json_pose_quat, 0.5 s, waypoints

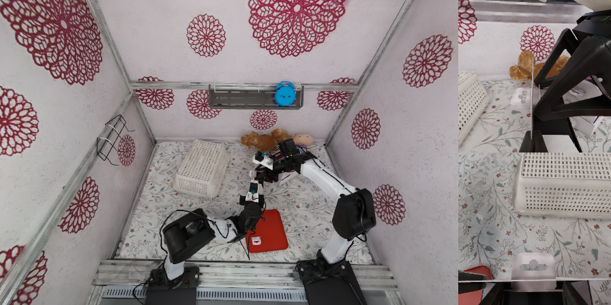R 369 -73 200, 17 73 -66, 97 -24 -2, 50. L 313 -44 187, 97 -23 -5, -23 -97 2, 2. Camera -119 87 937, 65 -3 -76, -5 -100 0
{"right": {"position": [0.369, -0.073, 0.200], "rotation": [0.262, -0.720, -0.557, -0.321], "gripper": 0.050}, "left": {"position": [0.313, -0.044, 0.187], "rotation": [0.087, 0.721, -0.077, 0.684], "gripper": 0.002}}

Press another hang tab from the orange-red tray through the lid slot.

{"right": {"position": [0.372, -0.069, 0.200], "rotation": [0.263, -0.719, -0.556, -0.323], "gripper": 0.044}, "left": {"position": [0.313, -0.042, 0.186], "rotation": [0.149, 0.727, -0.024, 0.670], "gripper": 0.000}}
